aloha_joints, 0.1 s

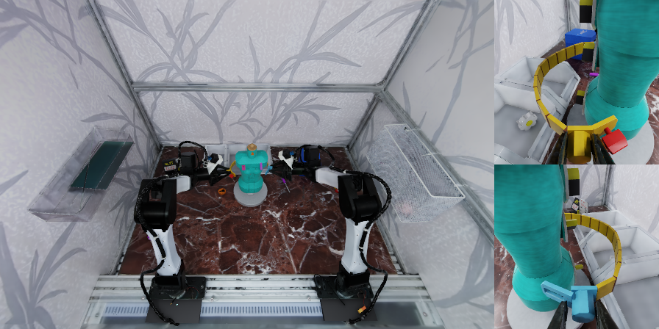R joints 10 122 79 9 -65 -31, 463 -70 143, 17 95 -24, 98 -18 -2, 23. L joints 0 114 65 15 65 32, 448 143 141, 32 -92 -24, -94 -33 0, 17. Camera -120 57 887, 63 -1 -77, 0 -100 1
[-0.003, 1.988, 1.134, 0.258, 1.132, 0.562, 0.19, 0.174, 2.131, 1.370, 0.165, -1.140, -0.538, 0.25]

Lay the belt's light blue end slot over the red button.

[-0.002, 1.989, 1.132, 0.253, 1.134, 0.561, 0.05, 0.173, 2.132, 1.377, 0.153, -1.144, -0.545, 0.25]
